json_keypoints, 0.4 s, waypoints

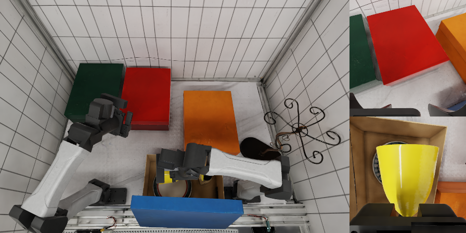R 68 -81 205, 8 11 -99, 100 4 8, 6. L 251 203 224, 63 -26 -74, -38 -93 0, 66. Camera -87 -1 959, 46 -2 -89, -1 -100 1
{"right": {"points": [58.5, -93.9, 324.3, 54.5, -81.7, 204.2, 80.6, -80.8, 206.3]}, "left": {"points": [175.5, 234.1, 312.4, 234.6, 163.6, 224.2, 266.9, 243.0, 224.0]}}

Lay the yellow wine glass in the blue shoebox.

{"right": {"points": [40.1, -87.8, 294.6, 28.9, -68.5, 176.3, 48.8, -68.6, 176.1]}, "left": {"points": [175.3, 233.9, 312.2, 234.5, 163.4, 224.0, 266.8, 243.3, 223.9]}}
